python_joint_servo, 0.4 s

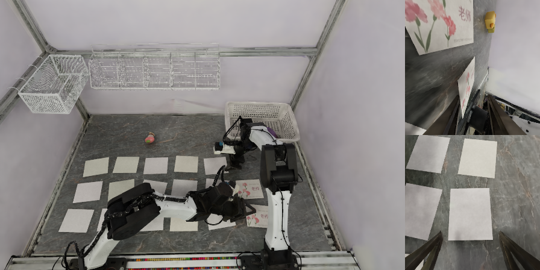R joints 4 130 100 -61 -34 -91, 422 -180 36, -5 56 -83, 100 8 -1, 91. L joints -67 127 75 22 21 -78, 173 -248 51, -2 -88 -47, 1 -47 88, 46. Camera -109 -56 883, 63 -2 -78, -2 -100 1
right.servo_j([0.062, 2.267, 1.743, -1.068, -0.597, -1.587])
right.gripper.move(0.091)
left.servo_j([-1.161, 2.215, 1.309, 0.376, 0.361, -1.366])
left.gripper.move(0.046)

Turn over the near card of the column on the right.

right.servo_j([0.066, 2.268, 1.740, -1.066, -0.603, -1.589])
right.gripper.move(0.092)
